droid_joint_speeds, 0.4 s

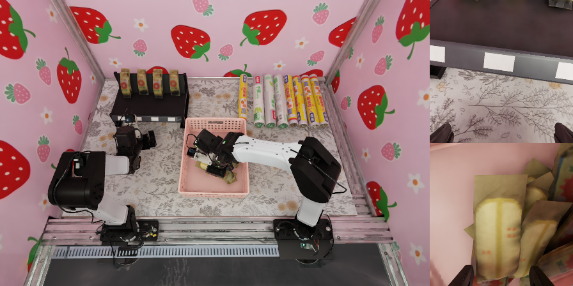R joints 58 102 71 -44 8 -17, 224 -2 67, 25 14 -96, 93 -31 20, 54. L joints -1 89 25 34 -6 -4, 378 318 61, 85 9 -52, 11 -99 1, 94. Camera -167 -3 889, 51 1 -86, -1 -100 -1

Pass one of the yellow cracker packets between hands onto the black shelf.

[-0.01, 0.02, -0.04, 0.06, 0.00, -0.01, 0.49, 0.00, 0.00, 0.00, 0.00, 0.00, 0.00, 0.00]
